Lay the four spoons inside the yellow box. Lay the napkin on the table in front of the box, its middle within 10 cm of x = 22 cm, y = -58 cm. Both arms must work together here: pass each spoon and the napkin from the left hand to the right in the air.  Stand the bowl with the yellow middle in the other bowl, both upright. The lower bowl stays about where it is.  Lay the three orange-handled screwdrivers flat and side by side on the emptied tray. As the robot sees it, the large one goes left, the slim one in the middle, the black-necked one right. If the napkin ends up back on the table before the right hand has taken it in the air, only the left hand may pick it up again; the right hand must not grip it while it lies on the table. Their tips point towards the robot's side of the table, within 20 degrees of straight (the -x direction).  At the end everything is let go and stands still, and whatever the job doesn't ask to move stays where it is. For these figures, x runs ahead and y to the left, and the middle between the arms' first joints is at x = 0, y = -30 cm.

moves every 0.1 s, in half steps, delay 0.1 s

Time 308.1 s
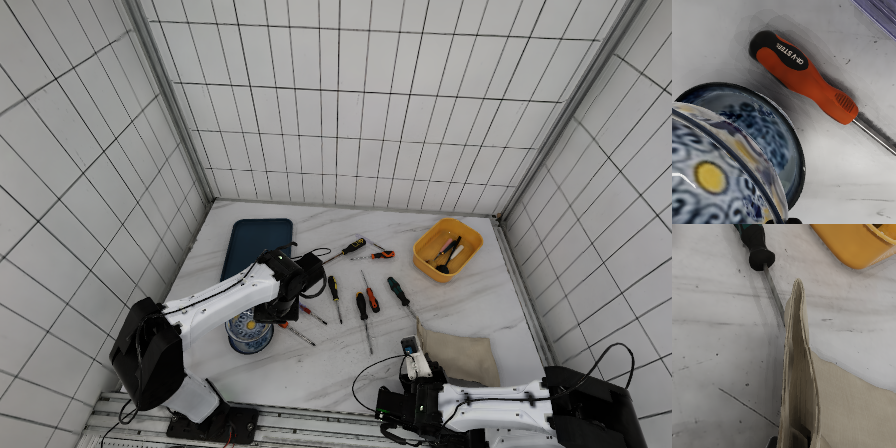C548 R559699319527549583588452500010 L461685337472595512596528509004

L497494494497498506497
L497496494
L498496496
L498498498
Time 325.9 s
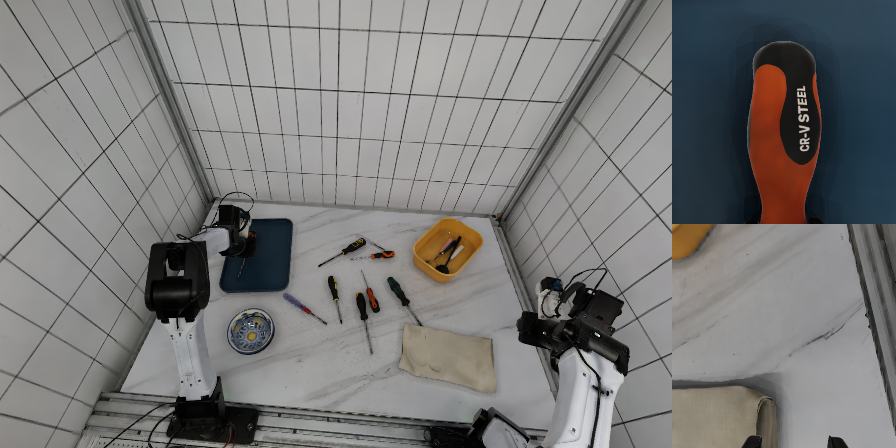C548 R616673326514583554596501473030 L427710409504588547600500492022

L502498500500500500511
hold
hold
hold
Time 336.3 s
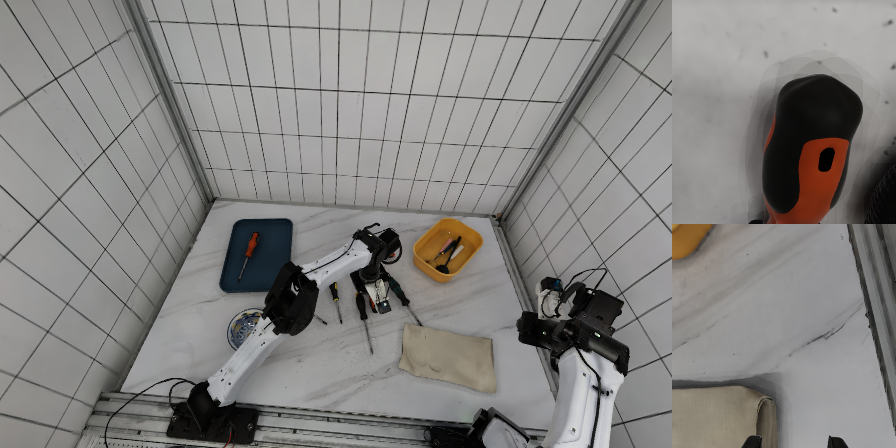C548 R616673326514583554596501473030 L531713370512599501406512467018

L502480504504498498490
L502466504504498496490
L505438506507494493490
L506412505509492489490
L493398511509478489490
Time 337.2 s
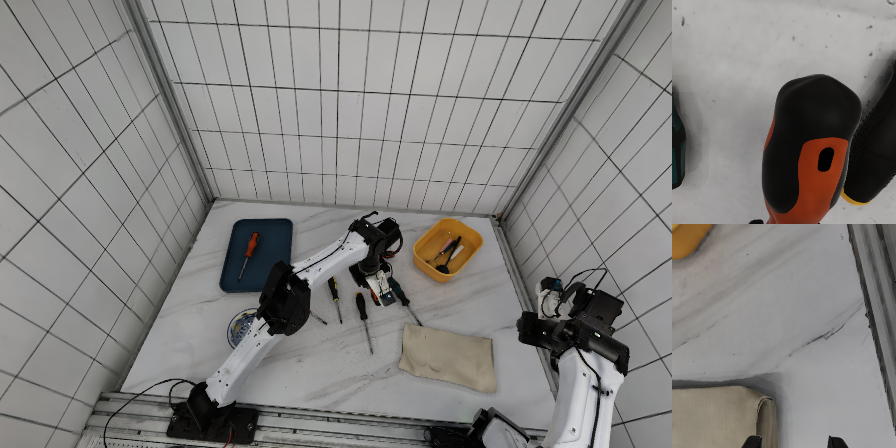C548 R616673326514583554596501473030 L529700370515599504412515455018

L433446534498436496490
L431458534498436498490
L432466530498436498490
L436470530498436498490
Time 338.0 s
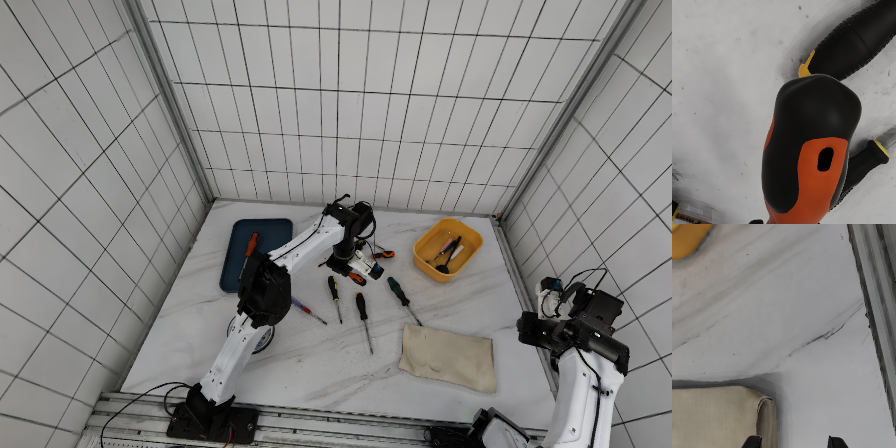C548 R616673326514583554596501473030 L510695378509600504451508413018

L435470532500438496490
L434472530502436498490
L437474532502438498490
L434476528502438498490
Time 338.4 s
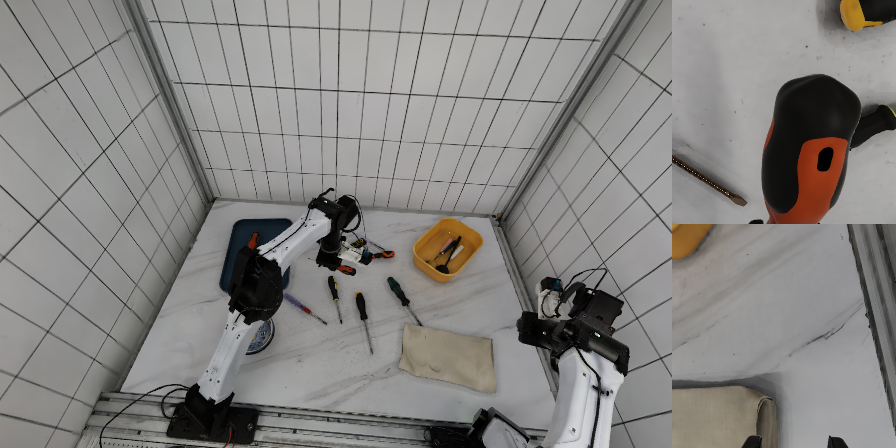C548 R616673326514583554596501473030 L500694383507600504478505403018

L434476528502438498490
L432476528504436498490
L434474530504436498490
L434474530506438497490
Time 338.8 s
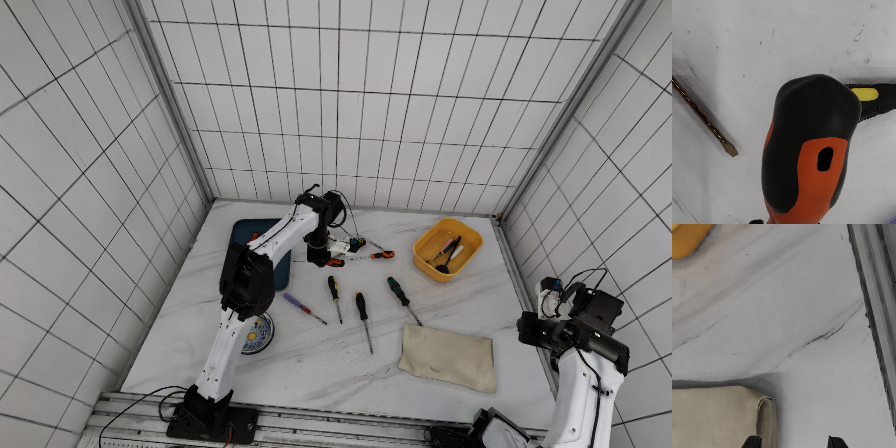C548 R616673326514583554596501473030 L490695386505600503507503400018

L435474532506438497490
L434474530506438497490
L434474530506436497490
L432476528504438498490
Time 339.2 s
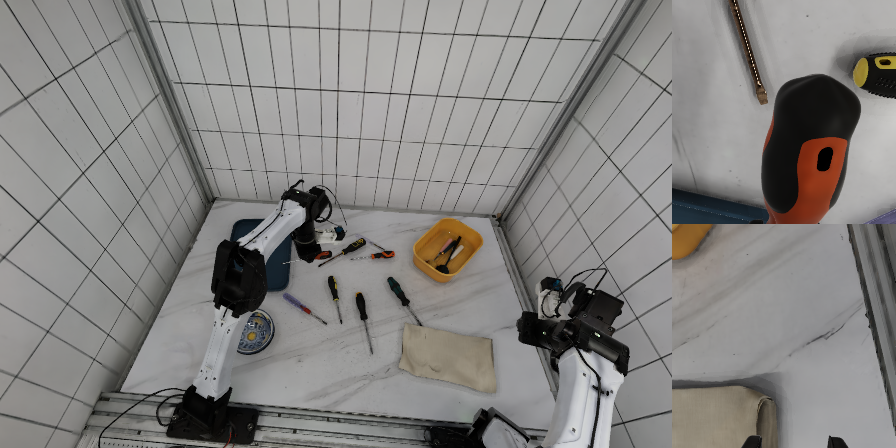C548 R616673326514583554596501473030 L481695390503600503536502407018

L432476528504438500490
L432478528504438500490
L434480530506438499490
L435484532506438499490
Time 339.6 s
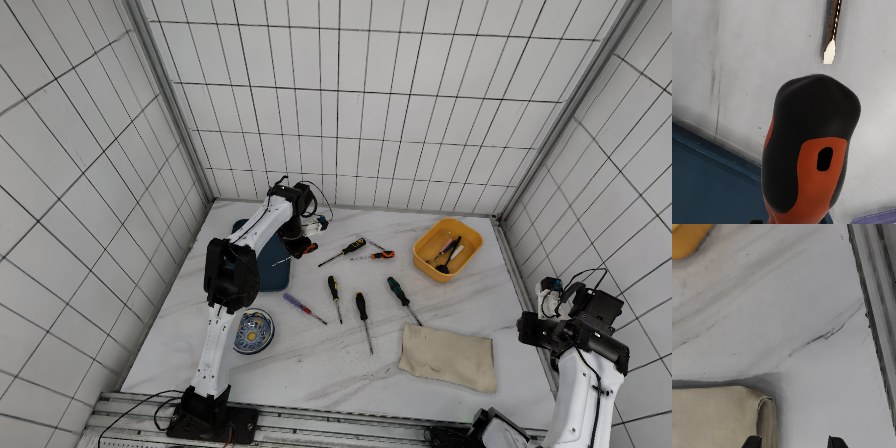C548 R616673326514583554596501473030 L471694393502600503561501421018

L435488532504436500490
L433490534504436500490
L433498534504436500490
L432510530500438500490
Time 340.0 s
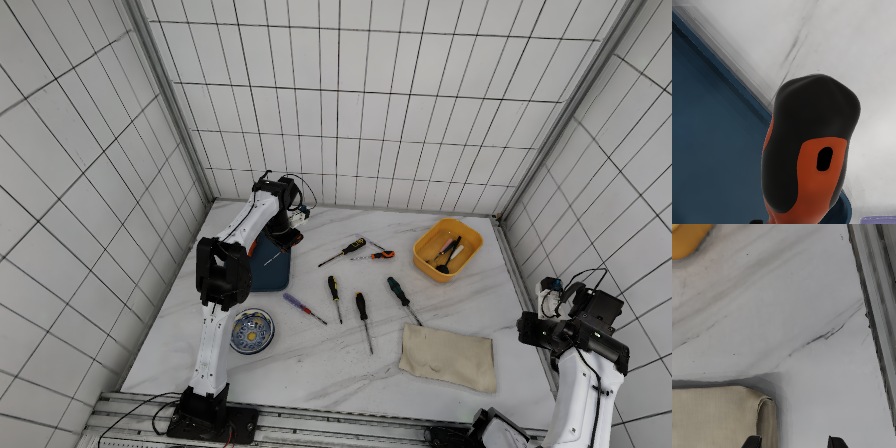C548 R616673326514583554596501473030 L462692397502600505582501442018

L432520528496438502490
L434522530496438502490
L434520530496438502490
L434538526496448502490
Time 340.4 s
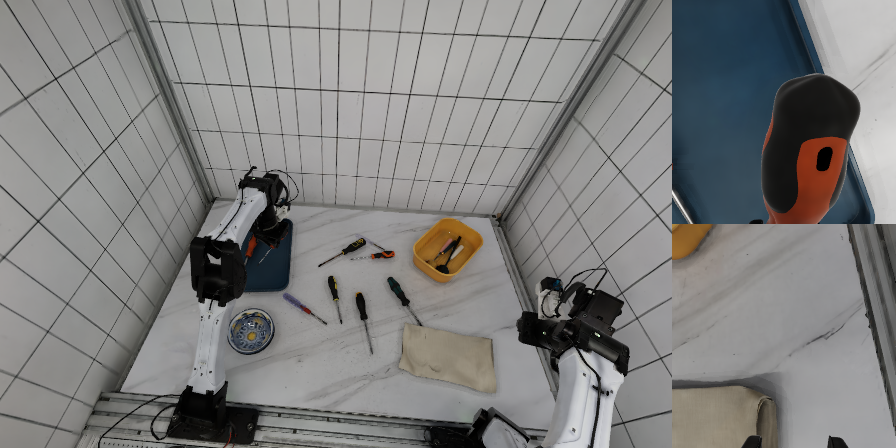C548 R616673326514583554596501473030 L452693402502600504595500468018

L438552523496458502490
L443562519496468502490
L461554515496478502490
L473554514498486502490
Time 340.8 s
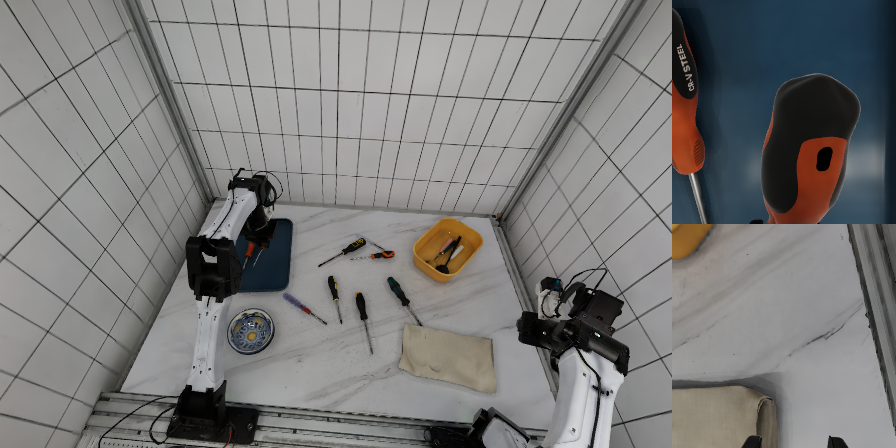C548 R616673326514583554596501473030 L444698403501600502599499487018

L481552514500492502490
L483550514500494502490
L483548514
L481544512
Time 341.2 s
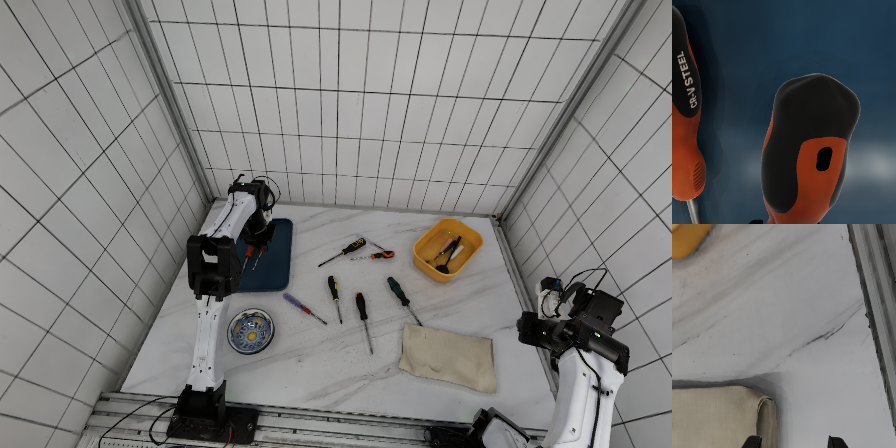C548 R616673326514583554596501473030 L443703404501600501599499490018

L481542510
L483540510
L483538510
L485540507
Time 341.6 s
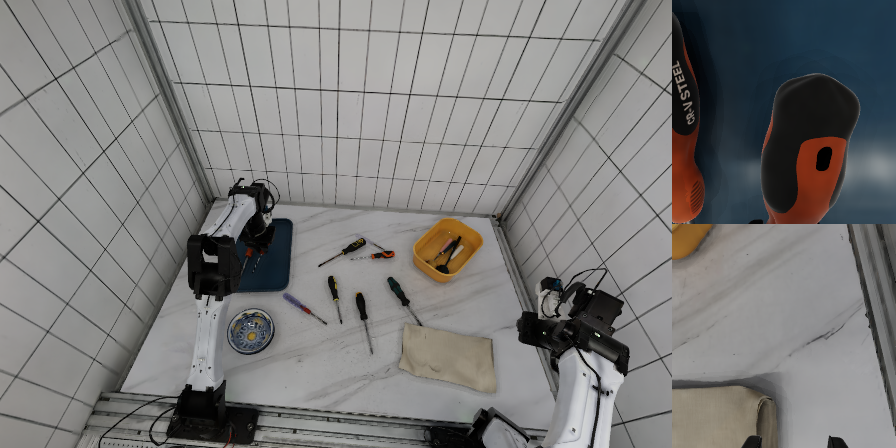C548 R616673326514583554596501473030 L442706405501600501600499490018

L485536507
L485528507
L485522509
L484522505
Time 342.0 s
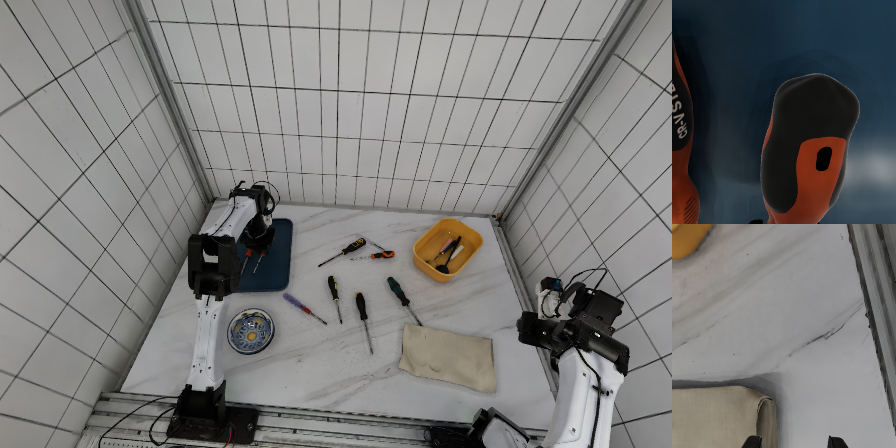C548 R616673326514583554596501473030 L442708405501600501600499490018

L484522505
L484522505
L486520503
L492514501
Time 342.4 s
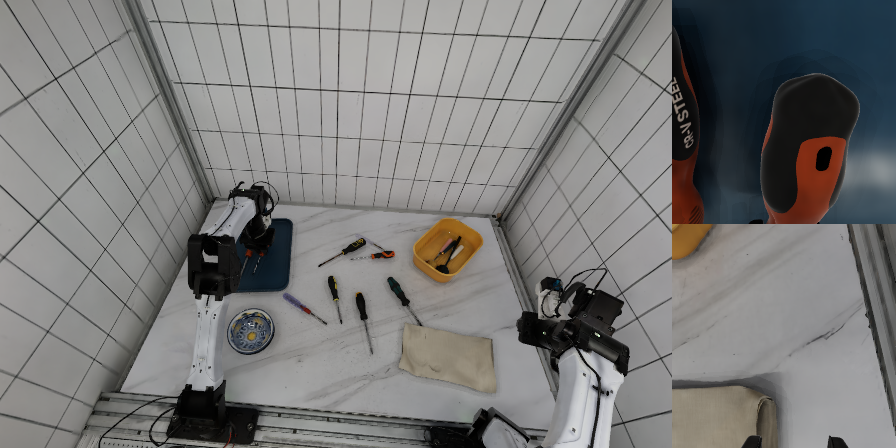C548 R616673326514583554596501473030 L441710406501600501600499491018

L498506500
hold
hold
hold
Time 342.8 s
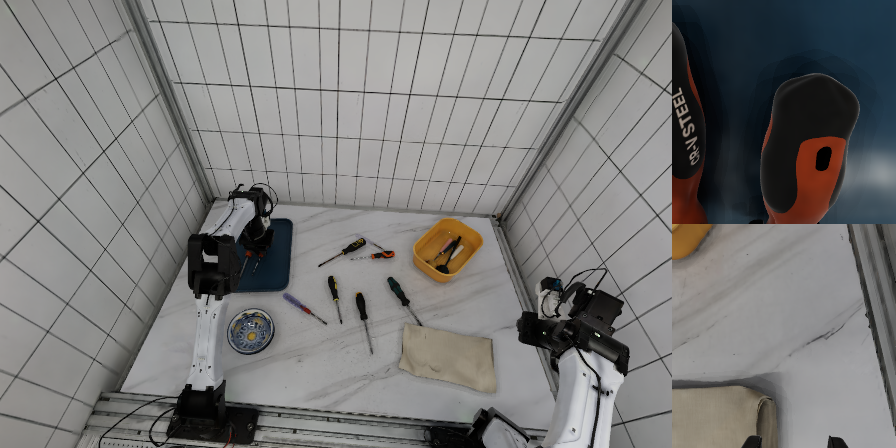C548 R616673326514583554596501473030 L440711406501600501600500492018

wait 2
L502498500500502500514
L502498500500502500512
L502498500500502500510
hold
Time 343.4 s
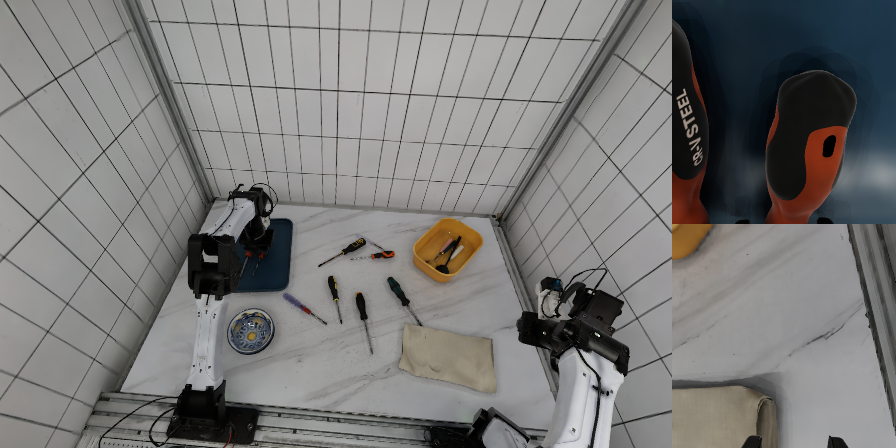C548 R616673326514583554596501473030 L440711406500600501600500492030

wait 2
L500486498
L500474498
L500446496504502500500
L500422496506504499500
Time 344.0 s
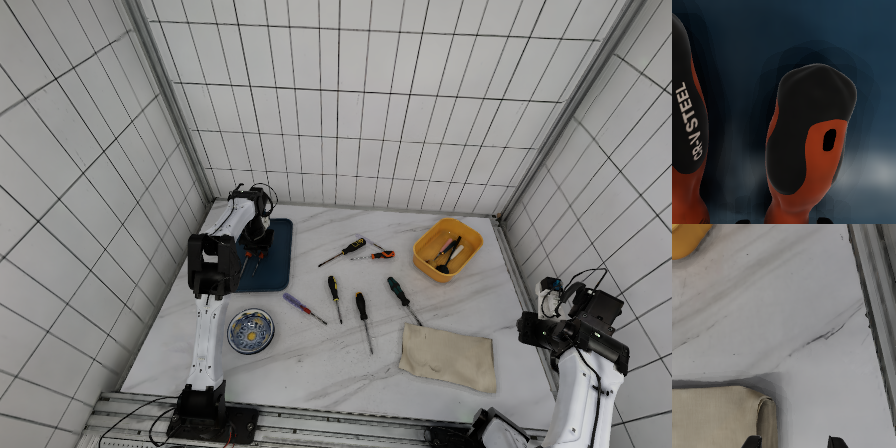C548 R616673326514583554596501473030 L440711405500600501600500492030

L507406493510508497500
L514390495514512497500
L538394495520522494500
L560404497523532490500
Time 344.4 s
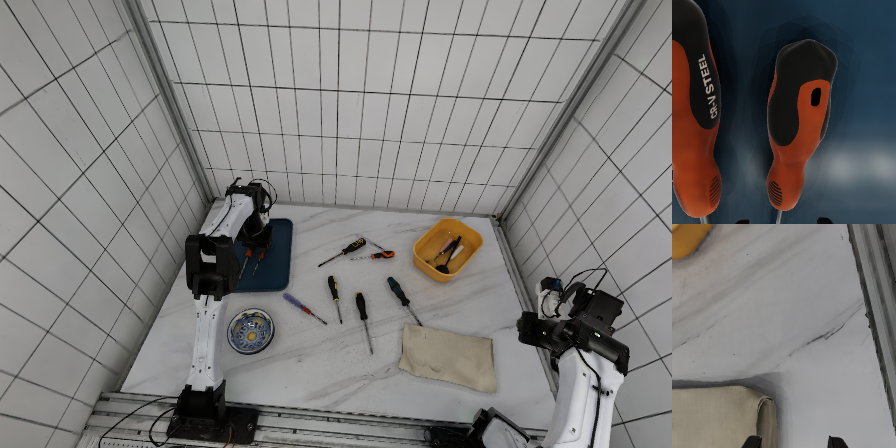C548 R616673326514583554596501473030 L440704404500600501599500490030

L584424497527542488500
L598442497527546486500
L601452503529548483500
L601450511532548481500
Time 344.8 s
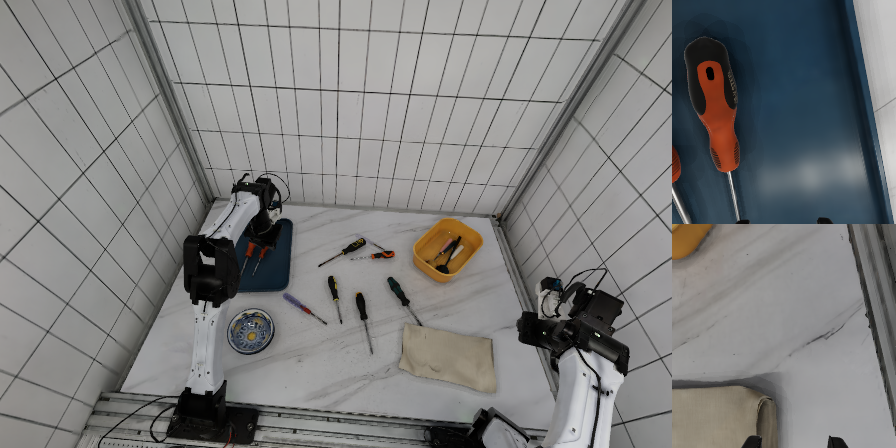C548 R616673326514583554596501473030 L451697402504600507596498471030

L599448511534548481500
L602442513536548479500
L604444513538550479500
L606446515538550477500
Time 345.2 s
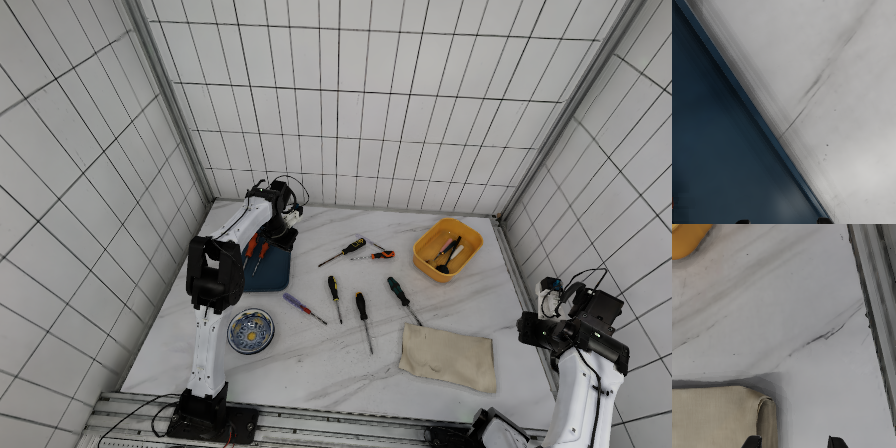C548 R616673326514583554596501473030 L464696401513598514586496450030

L606450513538550477500
L608450515538550477500
L608450513538552477500
L609446511540552476500
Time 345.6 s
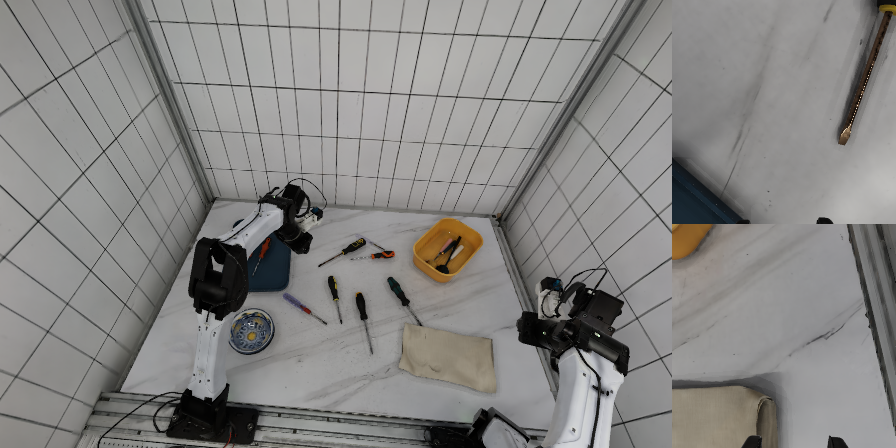C548 R616673326514583554596501473030 L479696400524595520572497430030

L611446510538552475506
L611446508538550475506
L611448510538548475500
L611458506536546475500
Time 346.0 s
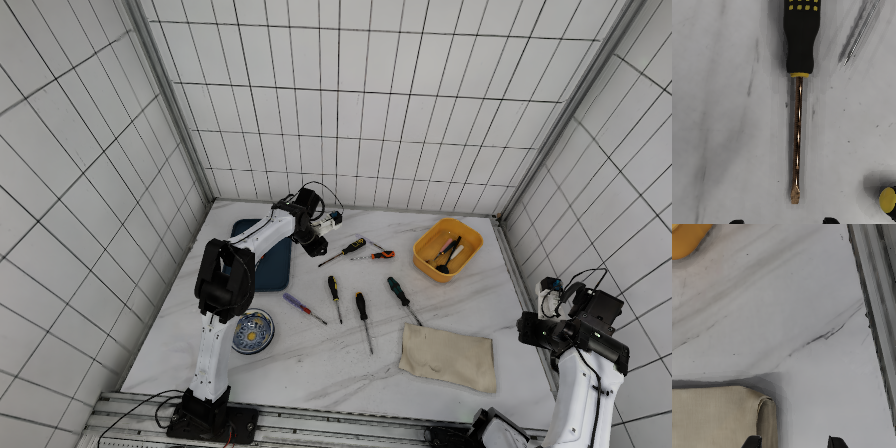C548 R616673326514583554596501473030 L493695400536590524553501415035

L609466505532546477500
L603472505528542477500
L583480507523534482500
L573486508521530484500
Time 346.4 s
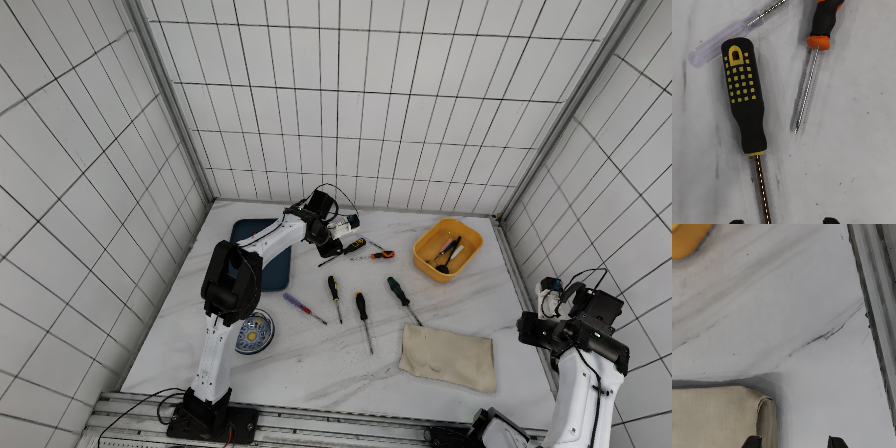C548 R616673326514583554596501473030 L507694399547584526536509407035

L565484510519526484500
L563478511519524482500
L559474511517522482500
L553474511517520484500
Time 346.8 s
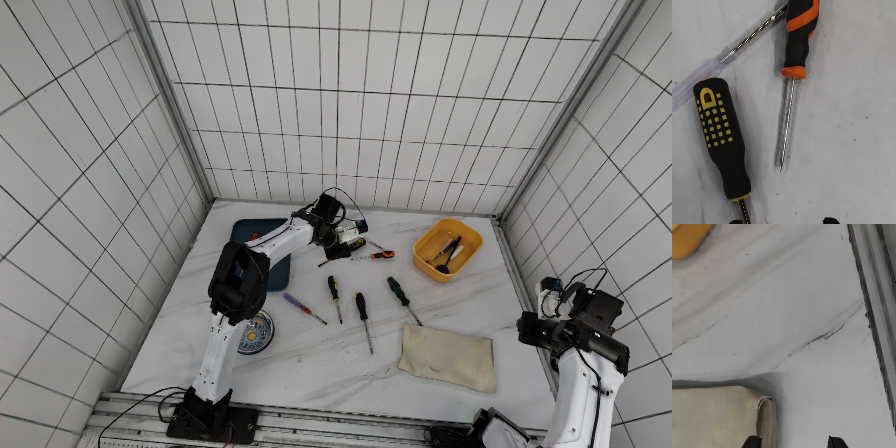C548 R616673326514583554596501473030 L513696398551582525527512404035

L545474510515516485500
L543476508513516487500
L543478508511516487500
L545480506511516487500
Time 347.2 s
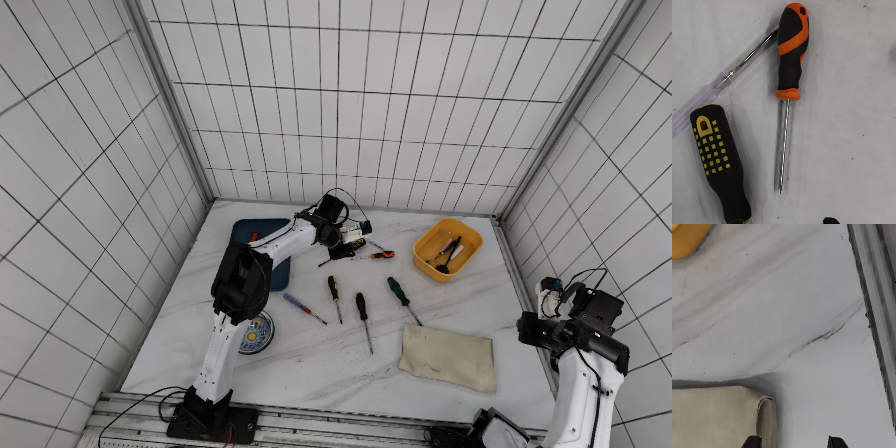C548 R616673326514583554596501473030 L516695399554580525522515404035

L545482504511516487500
L538480503509512487500
L535478505509510487500
L529476508509508487500
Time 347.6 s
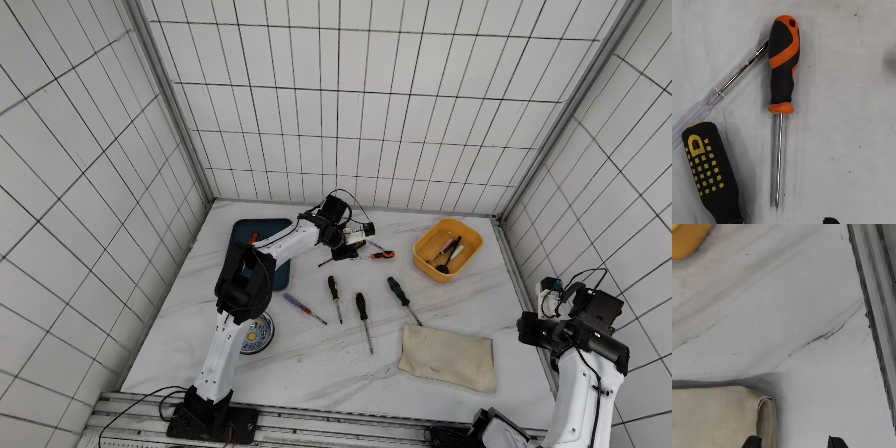C548 R616673326514583554596501473030 L519696399556580523518516403035

L527476510509508487500
L527476508507508489500
L525478506507508489500
L521480506507506491500
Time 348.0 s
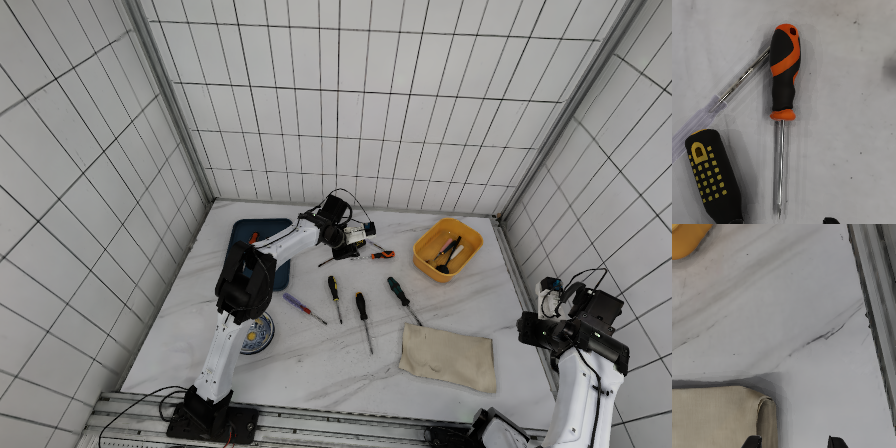C548 R616673326514583554596501473030 L520695399557578524517517403035

L514486503503504494500
L508492501
L504496502
hold
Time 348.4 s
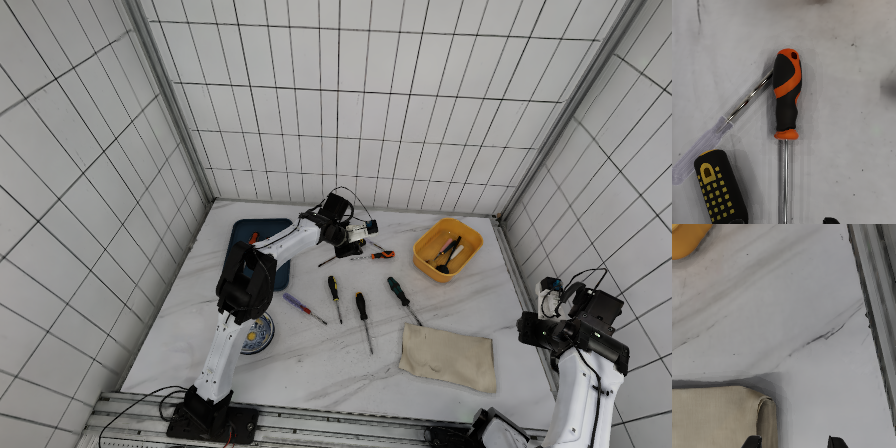C548 R616673326514583554596501473030 L522693400561576524516519403035

hold
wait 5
L510508503
L523516506500502500500
L541530510500504500500
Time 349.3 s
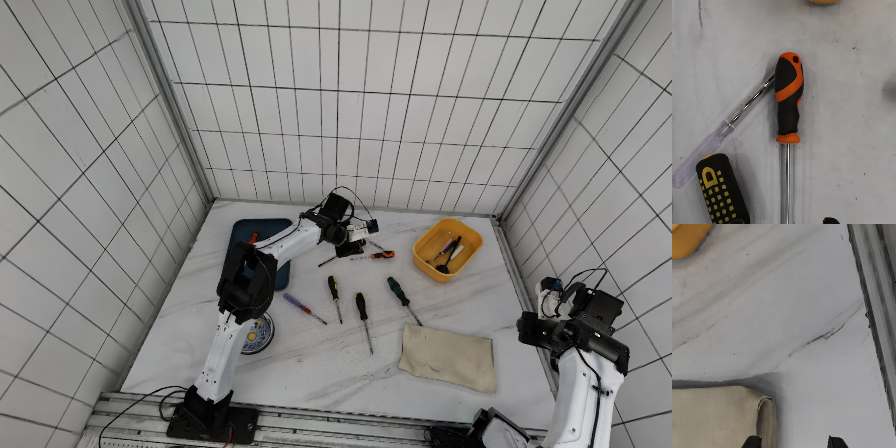C548 R616673326514583554596501473030 L524693400561575524515519403035

L551542514498504502500
L556546515498504502500
L553546513498504502500
L529532508
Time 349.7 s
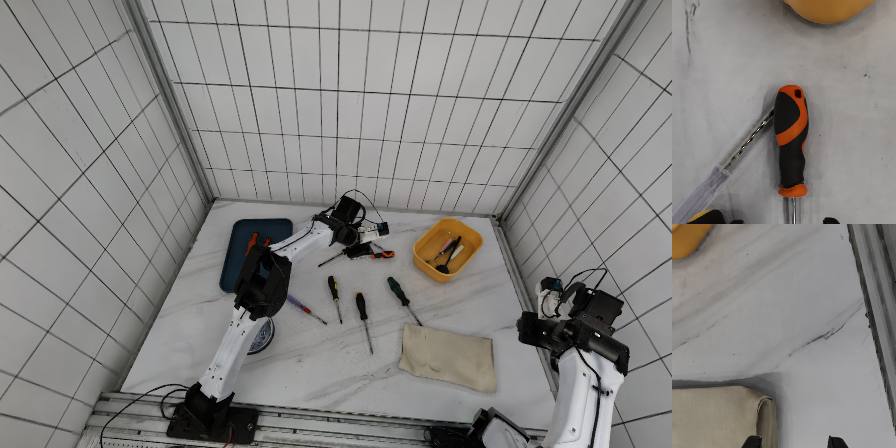C548 R616673326514583554596501473030 L533699403563574523511520403035

L519532506496498504500
L513530507494498505500
L511528507496498502500
L506536501494496505500
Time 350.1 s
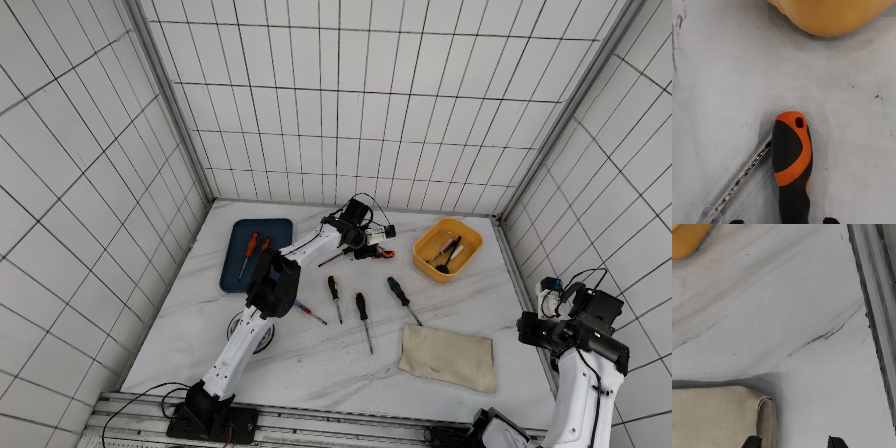C548 R616673326514583554596501473030 L539703405564574522509521403035

L502538496494496505500
L502532500494496505500
L502526504
L501518506
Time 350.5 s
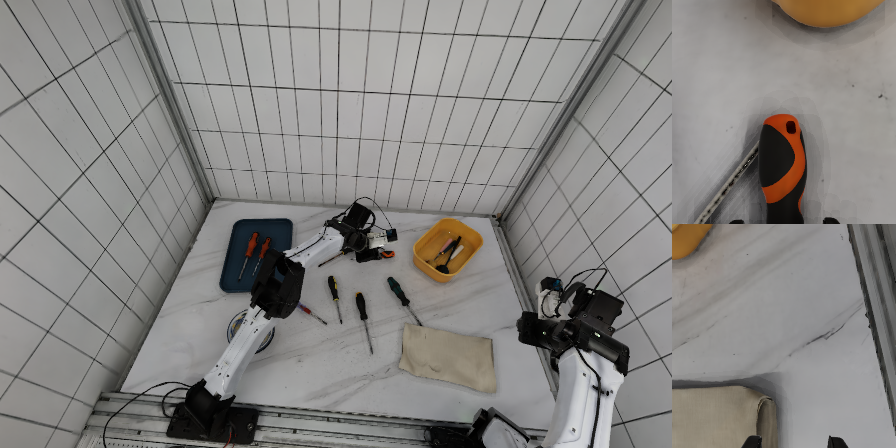C548 R616673326514583554596501473030 L540707405563575521509519402035

L498518502
L498520502
L500522504
L500520504
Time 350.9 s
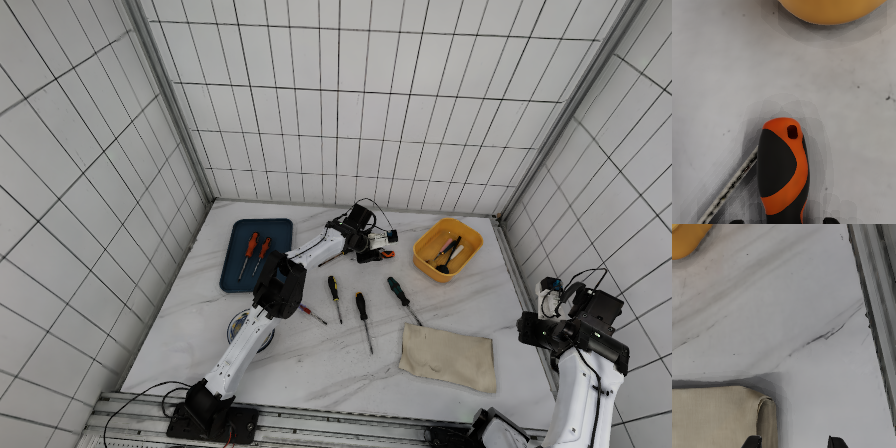C548 R616673326514583554596501473030 L541709405563575520509519402035

L498514504
L496508502
L494504505
L494504505
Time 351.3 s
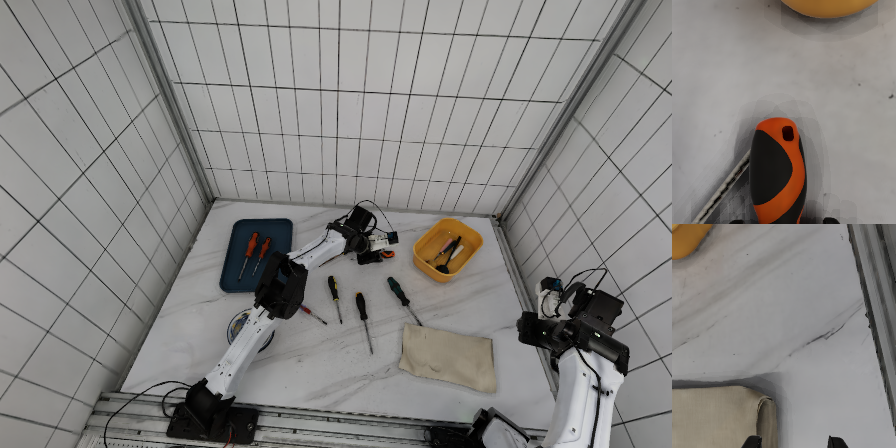C548 R616673326514583554596501473030 L541711405563575520509518402035

L494504505
L496504504
L496502502
hold
hold
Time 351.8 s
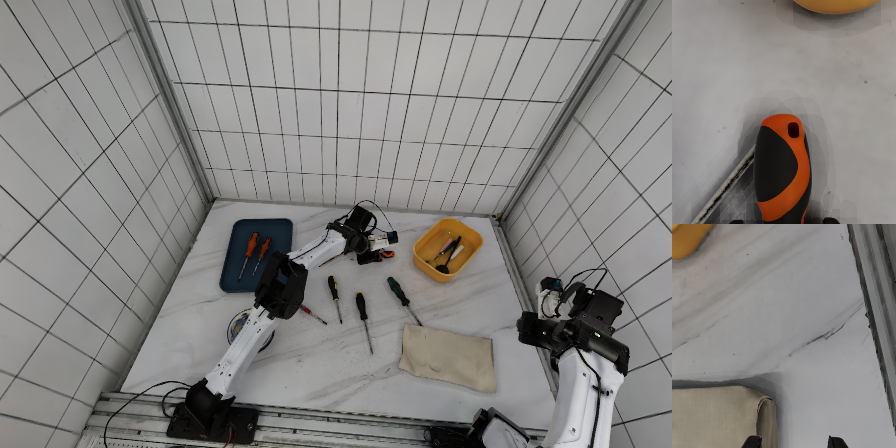C548 R616673326514583554596501473030 L541711406562576521510518402035

hold
L500502500500500500465
L500502498500500500465
L498502500500500500483
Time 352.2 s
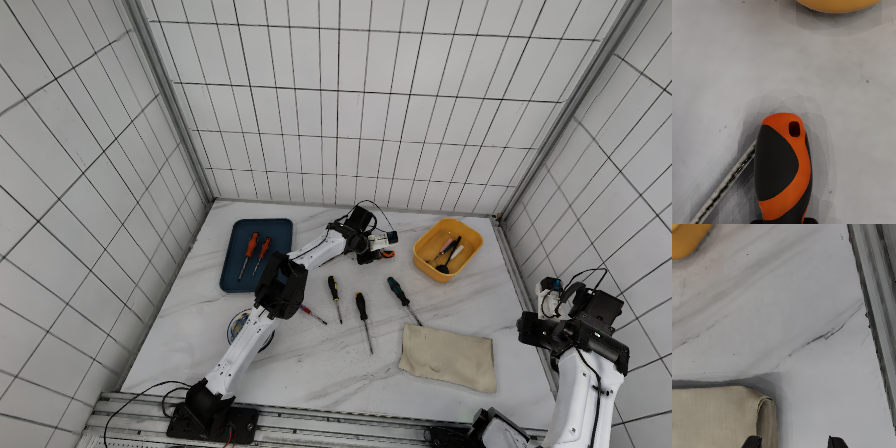C548 R616673326514583554596501473030 L541711406562576521511519402017

L500502498500500500483
L500502498500500500484
L500488496
L500474496
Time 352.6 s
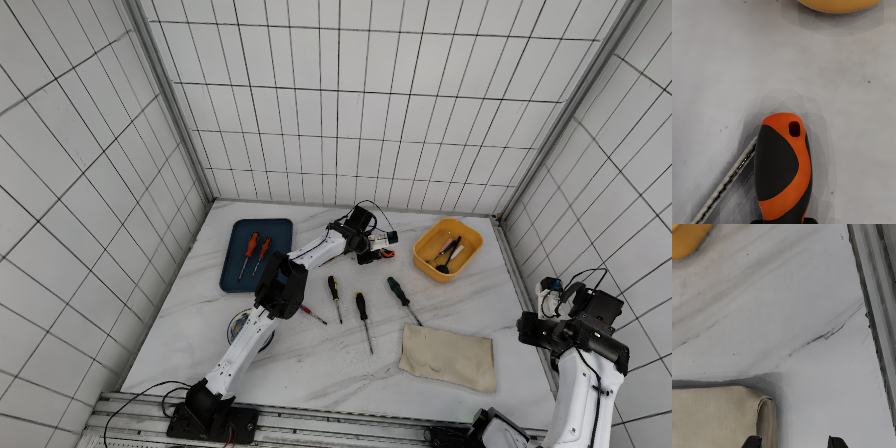C548 R616673326514583554596501473030 L541711406562576521511519402017

L499448492502500498490
L499422490
L487402491502494498490
L476382496502486498490
L458370506504476496490
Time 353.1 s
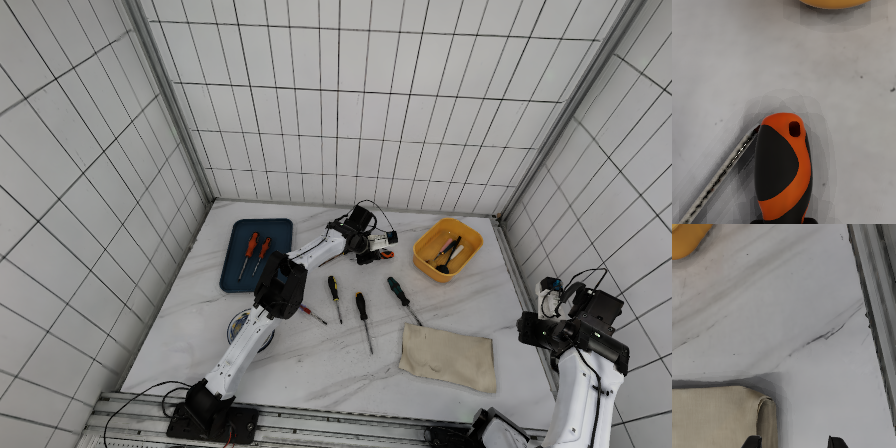C548 R616673326514583554596501473030 L540710405560577521512517402017

L443372513506468495490
L429394514506462495490
L420416521508458495490
L410434530507454493490
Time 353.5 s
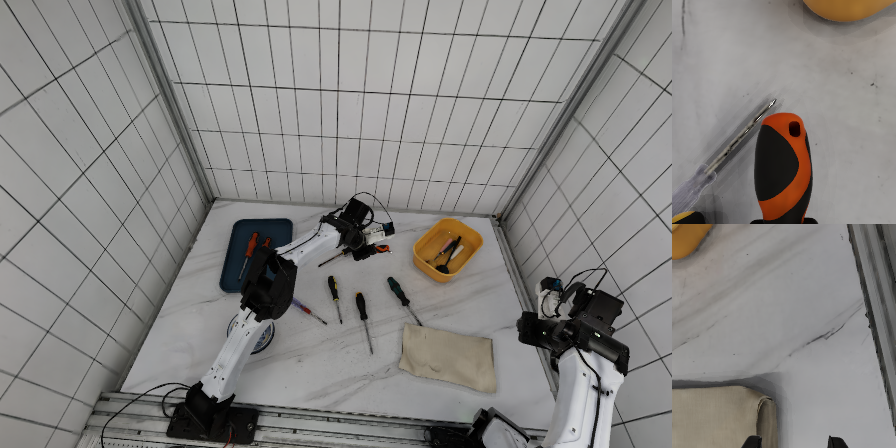C548 R616673326514583554596501473030 L533700402556579526524515404017

L407438536511452493490
L409436538513452491490
L413430536515454491490
L417426535517454490490
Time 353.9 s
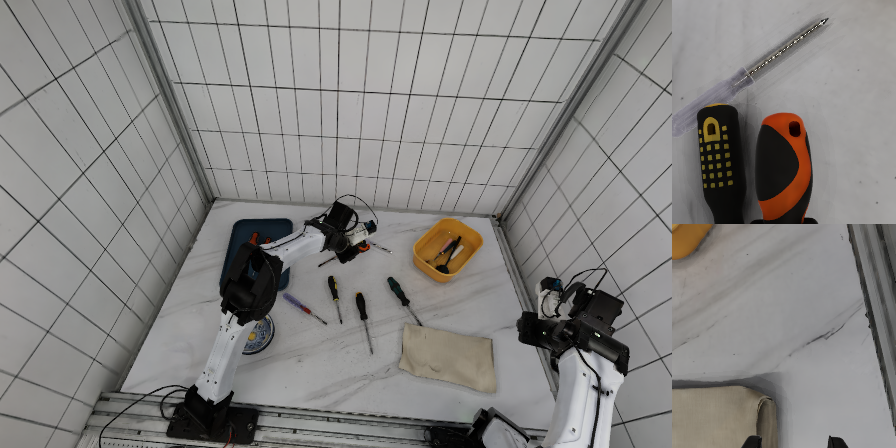C548 R616673326514583554596501473030 L518701402546581536544514411017

L417426535517454490490
L413430534517454490490
L411434534515454493490
L408438532515454493490
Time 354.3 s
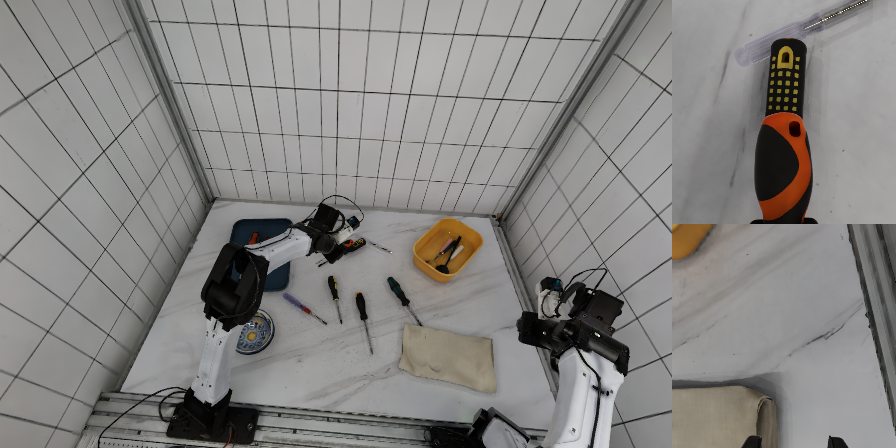C548 R616673326514583554596501473030 L505699403538580546562515423017

L408442532515454493490
L408446528515454493490
L408450526516454495490
L406450526516454495490
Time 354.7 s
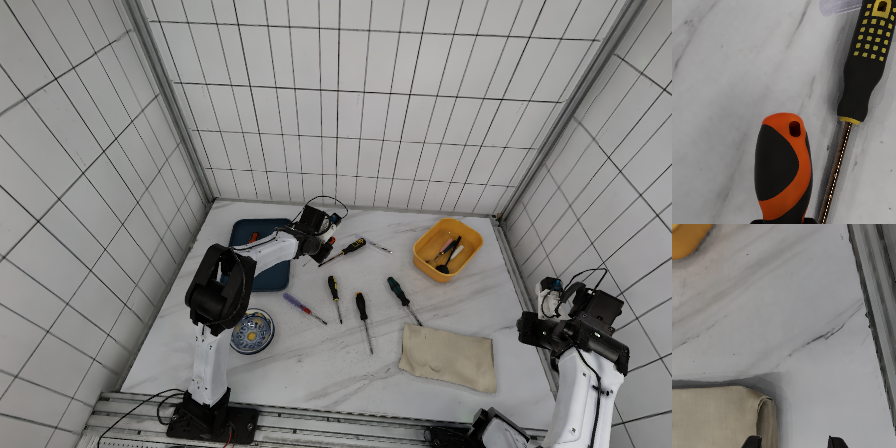C548 R616673326514583554596501473030 L491699404527580553576516437017

L406450526514454495490
L404450526514454495490
L404452526516454495490
L404454522514454497490
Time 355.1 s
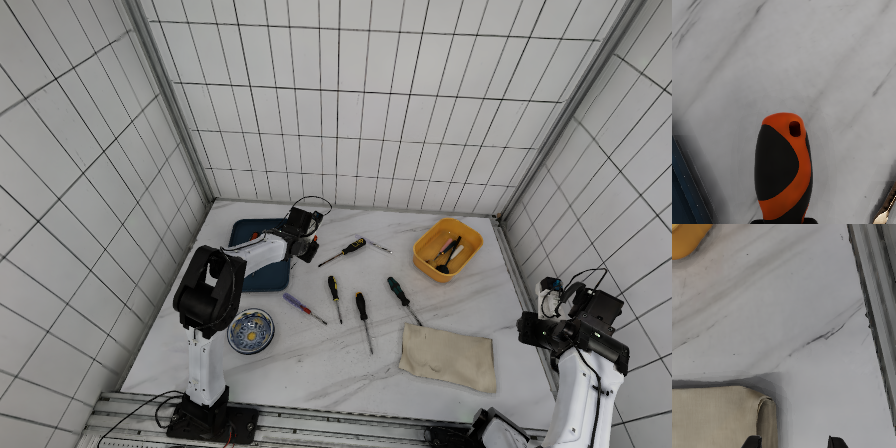C548 R616673326514583554596501473030 L478699405515580558588516455017

L403456520514454497490
L405458520514456497490
L405462518514456499490
L417480517514466499490
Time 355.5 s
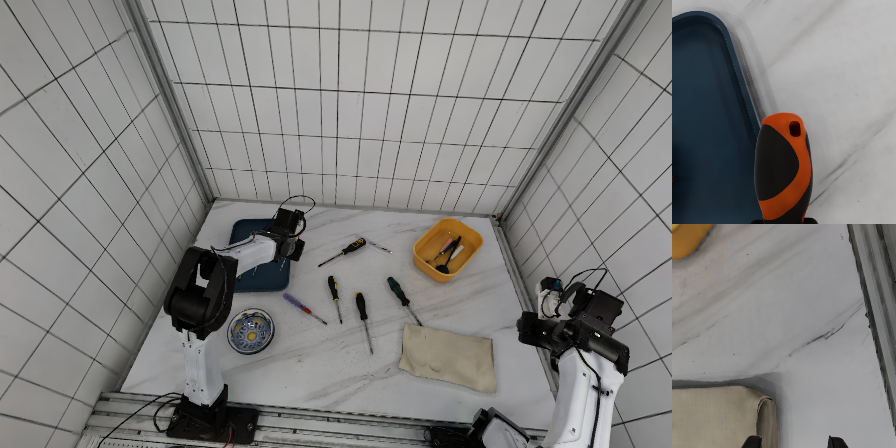C548 R616673326514583554596501473030 L464700406502580560595517474017

L431494516514476499490
L451490516514484499490
L468492519514490499490
L478492522514494499490
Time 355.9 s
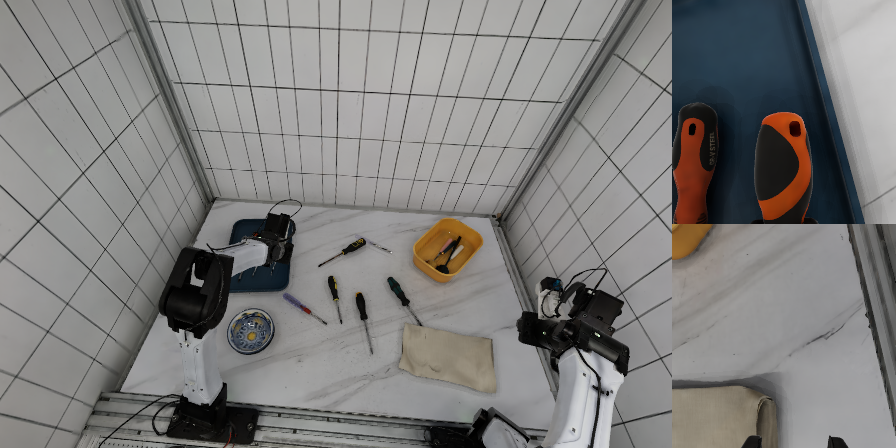C548 R616673326514583554596501473030 L455705405496580560597517484017

L480502520512496499490
L477508516508496501490
L479510516508496501490
L483512514506498501490
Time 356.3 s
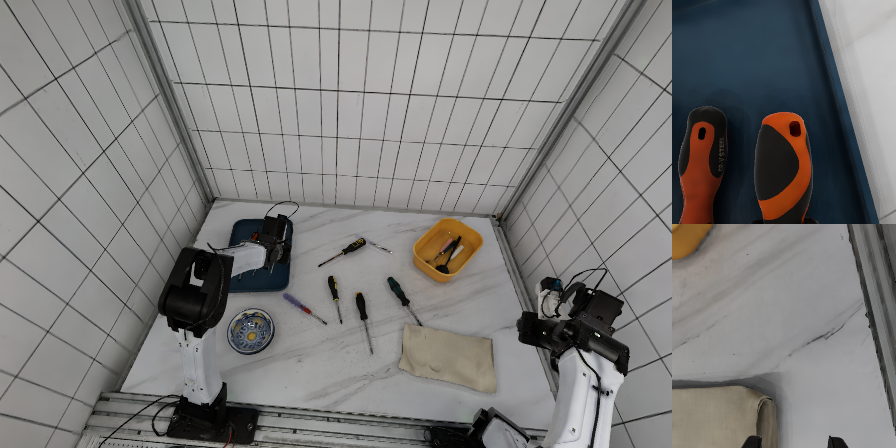C548 R616673326514583554596501473030 L454706406495578563598517487017

L487512513
L487510513
L487510513
L487506513
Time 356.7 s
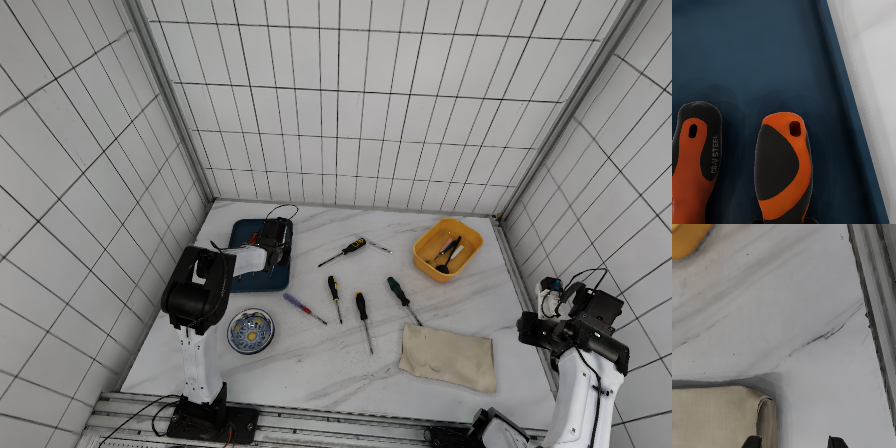C548 R616673326514583554596501473030 L453709407495577563598516487017

L487502511
L487498511
L487496511
L487496511
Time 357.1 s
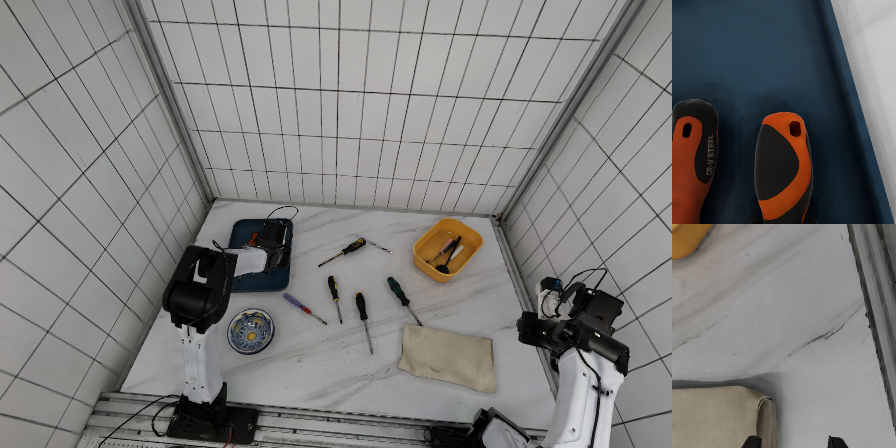C548 R616673326514583554596501473030 L453711407495577564598516487017

L489496509
L491496507
L495496506
L498496504
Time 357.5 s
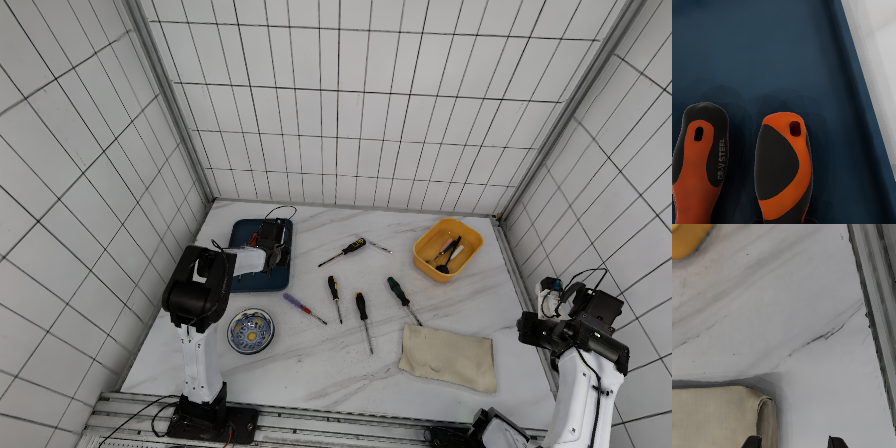C548 R616673326514583554596501473030 L452710407495576564598517488017

L500496504
L500496504
L500496504
L500496504
L500496504
L500496504
L500494504
L500496504
L500496502
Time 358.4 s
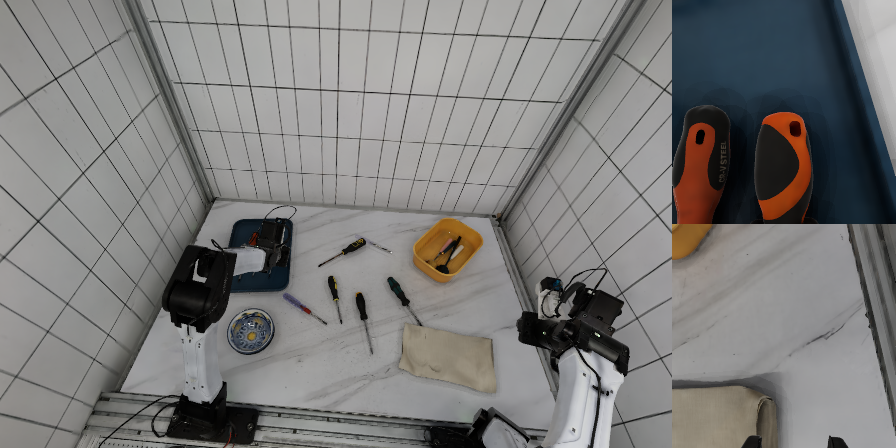C548 R616673326514583554596501473030 L452710408495576565598517488017

hold
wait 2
L500500498500500500514
L500500498500500500513
L500500498500500500511
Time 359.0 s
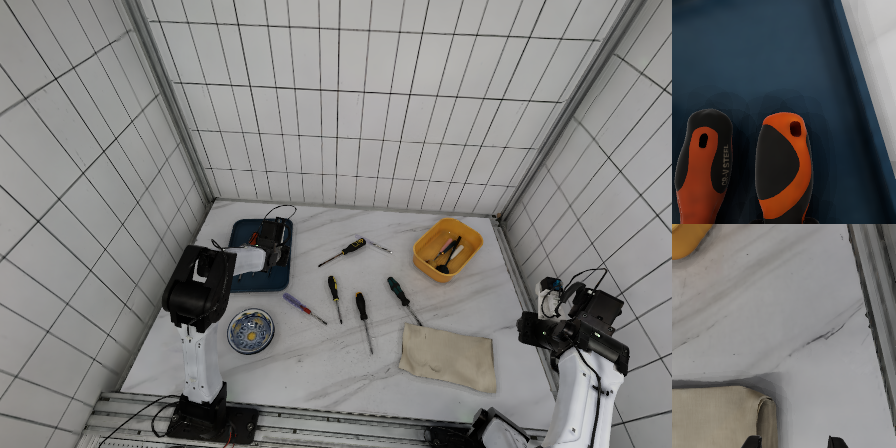C548 R616673326514583554596501473030 L452710408494576565598517488023

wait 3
L500488498
L500478496
L497450492
L497424490
